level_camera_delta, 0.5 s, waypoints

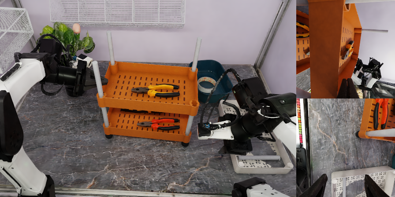R 222 590 392, -29 92 25, 0 -26 96, 59. L -144 514 572, 94 31 14, 31 -95 5, 0. Camera 768, 0 72 69, 100 -1 0

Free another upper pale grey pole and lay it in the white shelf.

R359405536518527562501 L499514500496499502500
